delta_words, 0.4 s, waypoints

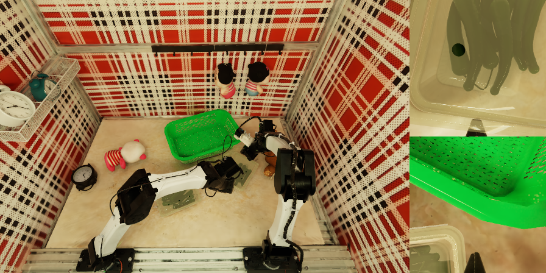R 185 812 573, -44 83 34, 64 3 76, 0. L 88 821 394, 31 91 27, 92 -22 -34, 0. Camera 877, -1 77 64, 100 1 0

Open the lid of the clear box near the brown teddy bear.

R left 31 down 12 near 31 tipnear 6 ccw 16 tipleft 2 L right 17 up 15 away 1 tipaway 3 ccw 20 tipright 2
